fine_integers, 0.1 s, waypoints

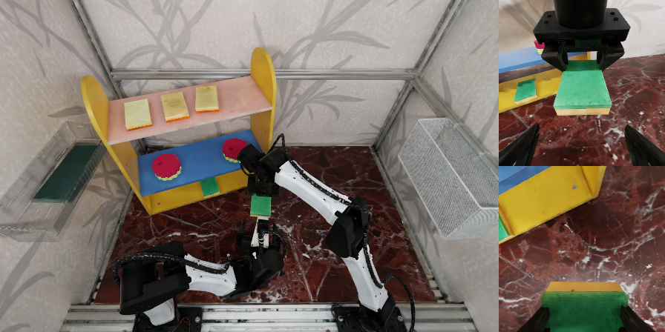R 373 15 151, 31 3 -95, -7 -100 -5, 56. L 249 27 140, 98 -6 -17, -7 -99 -8, 93. Camera -116 60 879, 64 0 -77, 0 -100 0
37348,1500,15097,-30613,1197,-4863,5623,24888,2737,13998,-23891,1744,-20072,9336

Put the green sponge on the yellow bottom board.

37379,1447,15068,-30620,1214,-4800,4504,26887,2230,14498,-23815,1788,-20112,9368
